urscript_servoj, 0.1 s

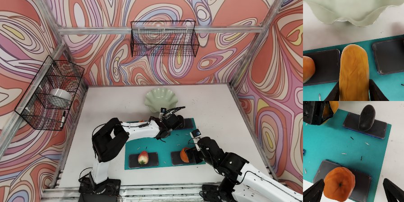R joints 48 44 27 -33 14 14, 188 -161 114, 60 30 -74, 46 -89 2, 95. L joints -53 111 74 -30 -30 -45, 326 10 63, 59 5 -80, -1 -100 -7, 41. Camera -130 32 888, 62 4 -78, 6 -100 -1
servoj([0.8296, 0.7597, 0.4671, -0.5737, 0.2467, 0.2418]) # right
rq_move(2) # right
servoj([-0.9274, 1.9452, 1.2959, -0.5306, -0.5316, -0.7845]) # left
rq_move(145) # left

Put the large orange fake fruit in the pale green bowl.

servoj([0.9742, 0.7590, 0.4941, -0.6755, 0.2966, 0.3582]) # right
servoj([-0.7327, 1.8158, 1.3642, -0.5396, -0.2564, -0.3308]) # left
rq_move(198) # left
